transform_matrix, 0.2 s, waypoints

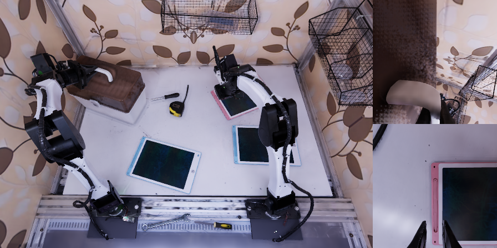R 487 -133 89, 33 15 -93, 39 -92 -1, 18. L 495 404 251, 71 -57 -40, 39 -15 91, 10. Camera -131 5 917, 49 3 -87, 2 -100 -2
right matrix: 0.861 0.387 0.330 0.487 0.358 -0.922 0.147 -0.133 0.362 -0.008 -0.932 0.089; gripper: 0.018
left matrix: 0.582 0.389 0.714 0.495 0.805 -0.150 -0.574 0.404 -0.116 0.909 -0.400 0.251; gripper: 0.010

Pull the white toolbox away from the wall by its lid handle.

right matrix: 0.861 0.387 0.330 0.486 0.358 -0.922 0.147 -0.133 0.361 -0.008 -0.933 0.089; gripper: 0.017
left matrix: 0.582 0.389 0.714 0.496 0.805 -0.150 -0.575 0.404 -0.116 0.909 -0.400 0.250; gripper: 0.000
